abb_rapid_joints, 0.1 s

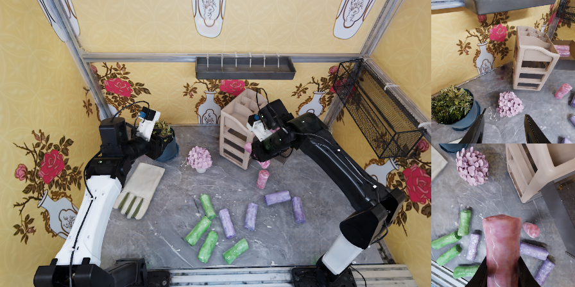R joints 31 97 107 -73 -3 4, 330 -94 281, 36 27 -89, 48 -88 -8, 26. L joints 1 69 68 -24 33 14, 367 216 345, 77 -54 -35, -57 -82 0, 45. Camera -140 63 885, 65 -2 -76, -2 -100 1
T_ROB_R: MoveAbsJ [31.4,97.2,107.0,-73.2,-3.4,4.5], vmax, fine, tool0;
T_ROB_R: g_MoveTo 26.4;
T_ROB_L: MoveAbsJ [0.7,69.5,67.7,-23.6,32.8,14.1], vmax, fine, tool0;
T_ROB_L: g_MoveTo 44.6;

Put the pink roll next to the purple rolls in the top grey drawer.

T_ROB_R: MoveAbsJ [20.4,102.4,126.9,-85.4,-15.5,-21.1], vmax, fine, tool0;
T_ROB_R: g_MoveTo 0.0;
T_ROB_L: g_MoveTo 44.5;
